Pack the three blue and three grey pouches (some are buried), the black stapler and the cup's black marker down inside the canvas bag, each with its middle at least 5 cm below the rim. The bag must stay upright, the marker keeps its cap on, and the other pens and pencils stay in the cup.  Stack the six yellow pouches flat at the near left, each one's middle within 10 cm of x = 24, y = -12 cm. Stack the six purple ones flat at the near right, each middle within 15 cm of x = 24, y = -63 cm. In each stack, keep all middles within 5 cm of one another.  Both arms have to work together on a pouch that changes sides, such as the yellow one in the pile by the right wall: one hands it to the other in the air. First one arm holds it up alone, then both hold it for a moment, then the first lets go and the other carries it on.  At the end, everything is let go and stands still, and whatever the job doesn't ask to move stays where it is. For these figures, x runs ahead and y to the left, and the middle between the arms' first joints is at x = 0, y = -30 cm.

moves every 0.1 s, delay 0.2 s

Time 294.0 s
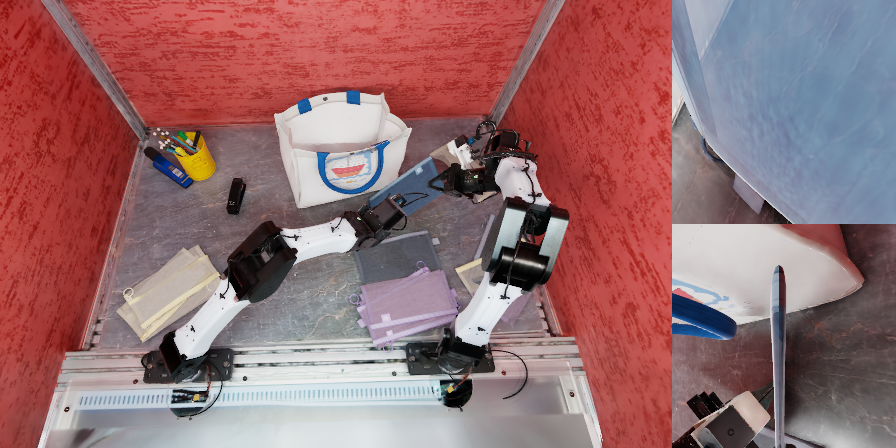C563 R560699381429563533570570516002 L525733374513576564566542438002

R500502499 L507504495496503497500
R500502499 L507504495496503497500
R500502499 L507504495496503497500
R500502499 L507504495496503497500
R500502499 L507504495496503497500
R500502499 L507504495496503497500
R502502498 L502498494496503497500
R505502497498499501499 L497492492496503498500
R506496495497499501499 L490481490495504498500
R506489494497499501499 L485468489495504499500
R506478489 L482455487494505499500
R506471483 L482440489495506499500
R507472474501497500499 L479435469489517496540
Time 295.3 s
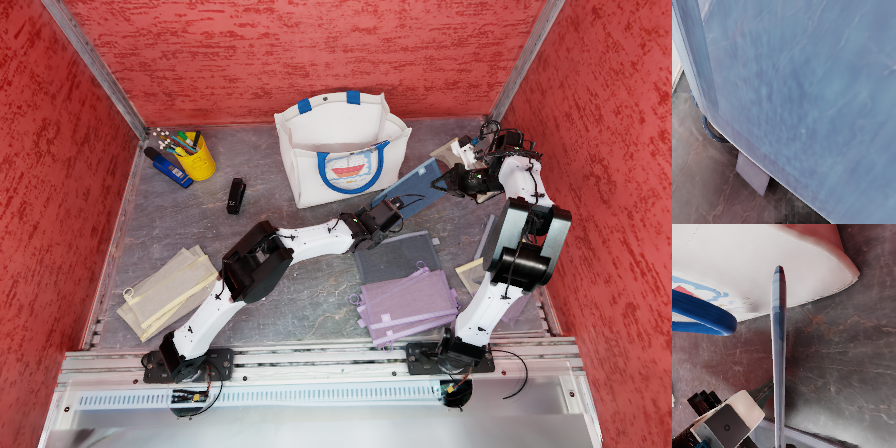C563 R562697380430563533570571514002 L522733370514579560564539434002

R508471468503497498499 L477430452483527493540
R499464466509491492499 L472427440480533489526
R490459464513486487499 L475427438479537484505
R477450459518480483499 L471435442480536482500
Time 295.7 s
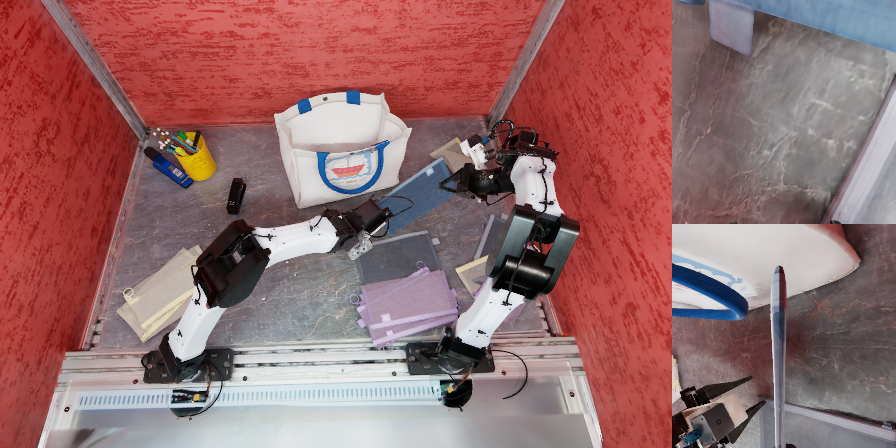C563 R565688373431564534571569516002 L510726353519592536547523415043

R469443457522476481499 L466442445482534482500
R463437458526473482499 L478453469492522485500
R463433461528473483499 L493460490501511488500
R463433465529473484499 L506466505506505490500
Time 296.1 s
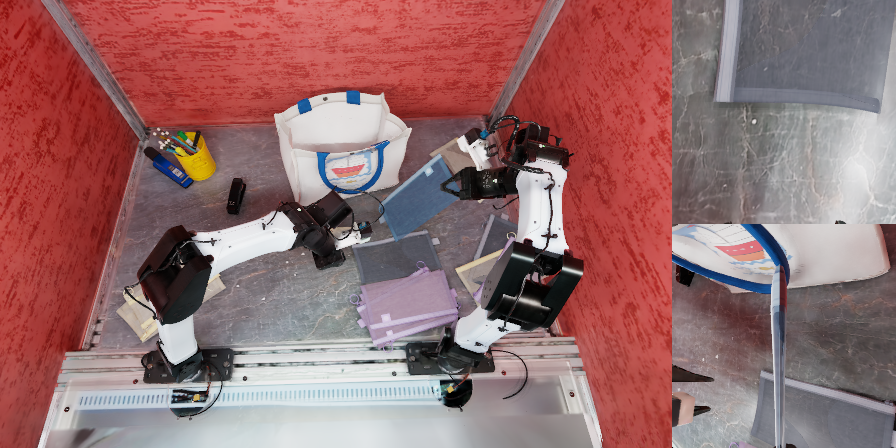C563 R559674363435568535576552539002 L499717337532594507526499403045

R463435467530473485499 L509469508507502491500
R464435472531474486499 L508469508507502491500
R466436475532475487499 L508469509507502491500
R469437485534476487499 L509469509508502491500
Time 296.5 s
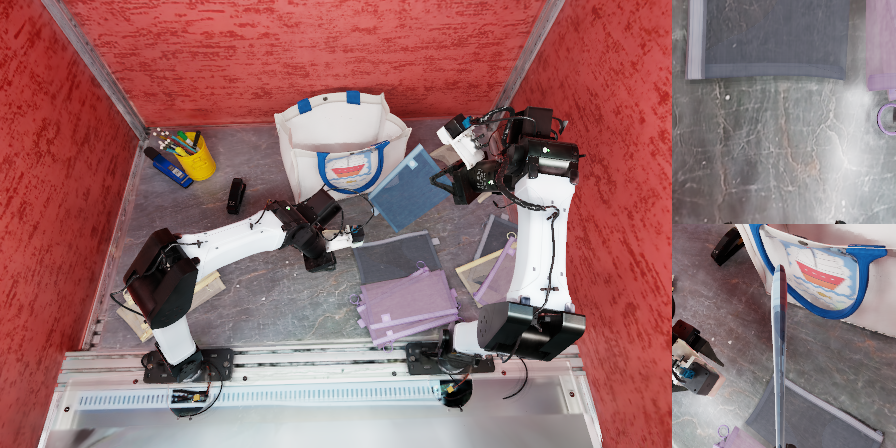C563 R547651352436566539567522571002 L496715334534594502521494402045

R471439493535476487499 L509469510508501491500
R474445510536478485499 L509469510508501491500
R477452526536479483499 L508473509507500492500
R478472550533482479499 L507481507505500494500
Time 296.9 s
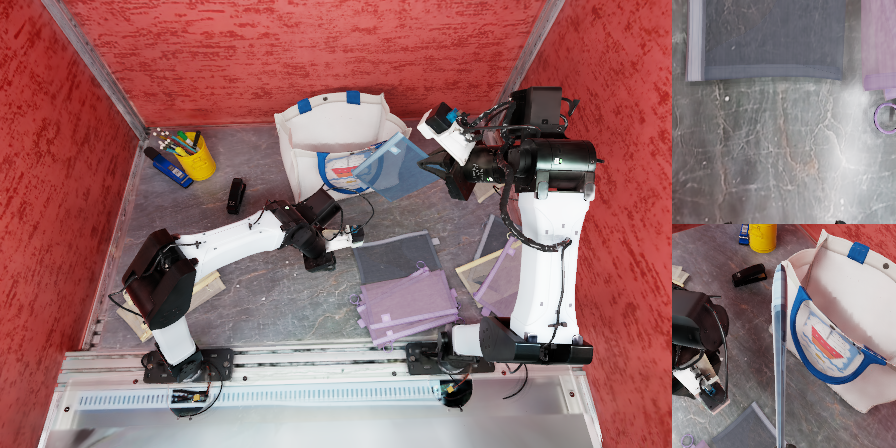C563 R536629347433557546547485587002 L497713334535593503520495402045

R479485569533483477499 L506491505503500497500
R480506575527485476499 L503498503
R482519575522487476499 L501501502
R483528562516489478499 L500502501
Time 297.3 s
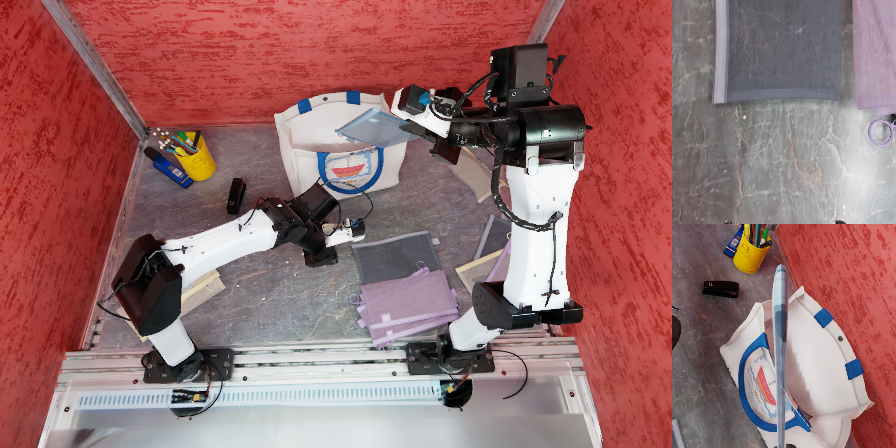C563 R527620360432554550523451584002 L499707336541591508519500402045

R483530552513490481499 L500502501
R486526537510492485499 L500502500
R488519529508494489499 L500502500
R489518525504496494499 L499503500
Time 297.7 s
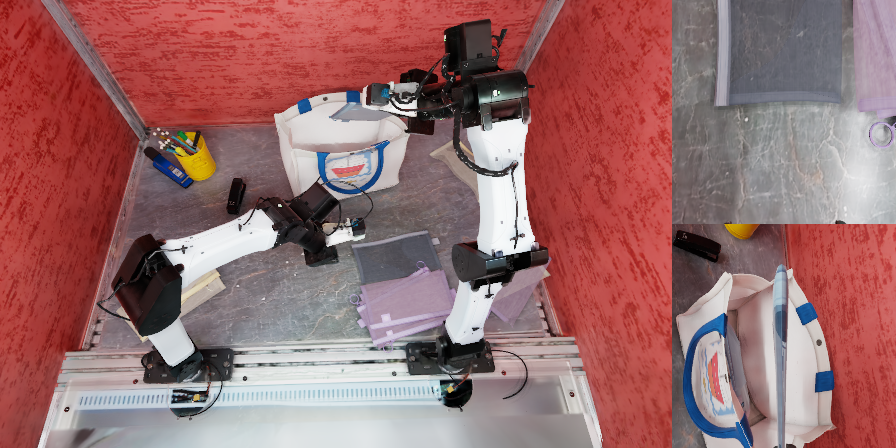C563 R521630379437561548502439580002 L499707336542591508519500402045

R489521523499498497499 L499503500
R488532525495499498499 L499503500
R487541528492500499499 L499503500
R486546530490501499499 L499503500
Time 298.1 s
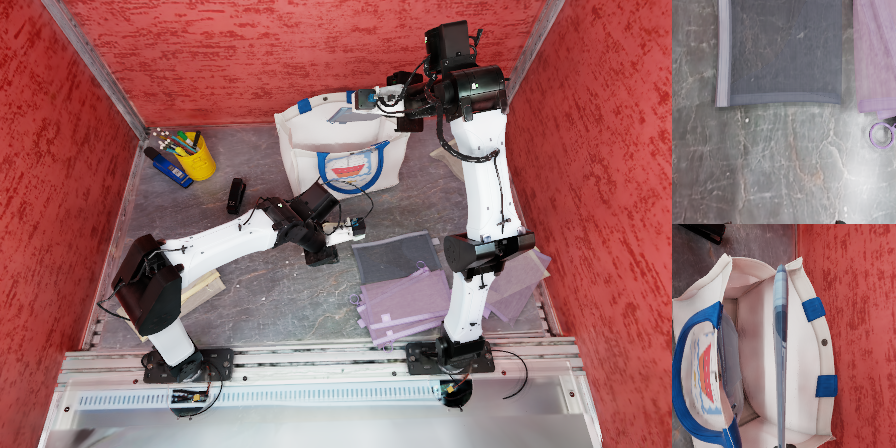C563 R518638385440566545495440580002 L499707336542591508519500402045

R485548531490502499499 L499502500
R484549532490502500499 L499502500
R484546531492503500499 L499502500
R485544529493503500499 L499502500
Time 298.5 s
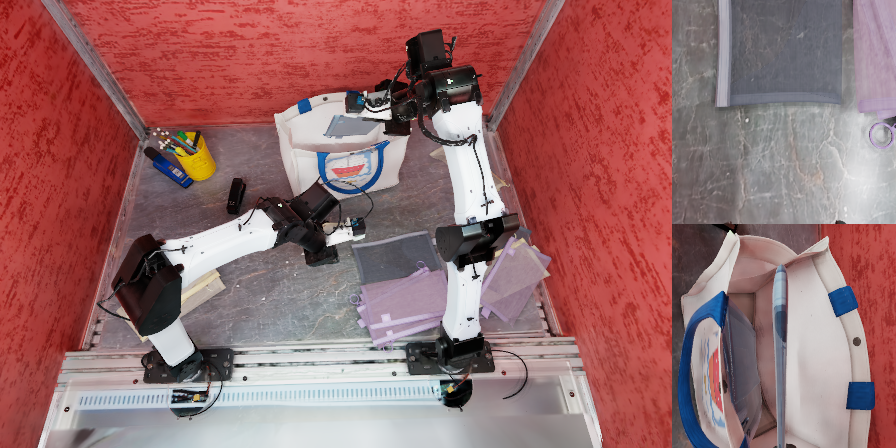C563 R515651392441571538495449586002 L499707336542591508519500402045

R486546528493503500499 L499502500
R487545525493502500499 L499502500
R488544522493502500499 L499502500
R490537517494501500499 L500502500
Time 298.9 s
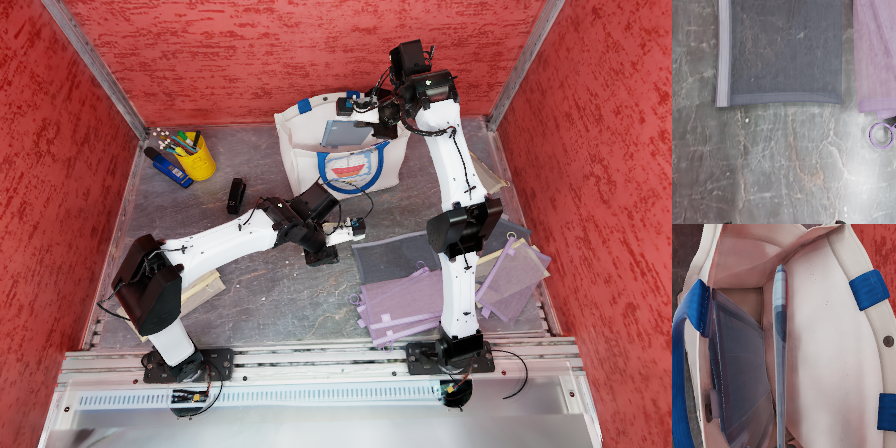C563 R511663399442574534496456590002 L499707336542591508519500402045

R491530513496501499499
R493520508
R494514506
R495511505498500500517
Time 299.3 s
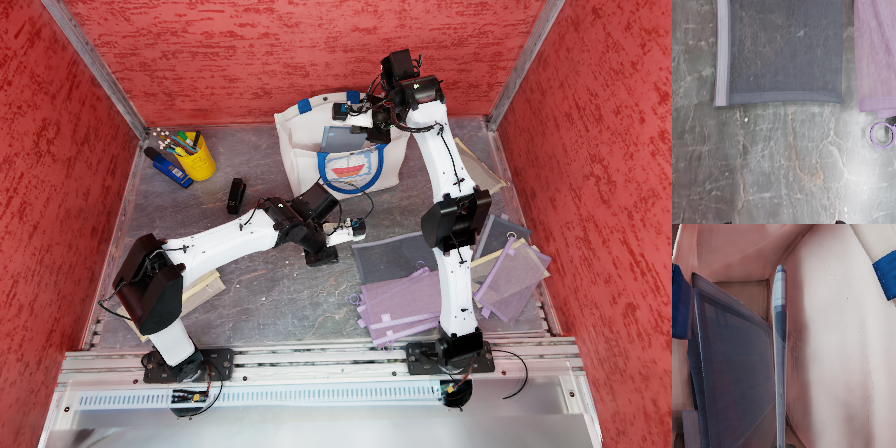C563 R510673403443577530497462592002 L499707336541591508519500402045

R496509504499500500517
R496509504499500500513
R496509503
R496508503
